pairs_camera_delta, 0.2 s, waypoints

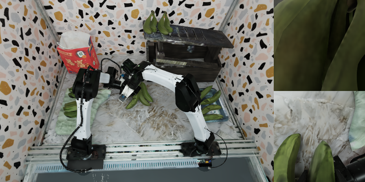R -63 19 893, -40 55 73, -81 -59 0, 37. L -17 -13 979, 97 23 11, -12 77 -62, 61. Camera 851, 0 -56 -83

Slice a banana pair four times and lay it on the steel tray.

R: position x=-1 y=-3 z=+3 rotation rx=+0.7 ry=+0.3 rz=+0.4 grip=-12 | L: position x=+0 y=+0 z=+0 grip=-7
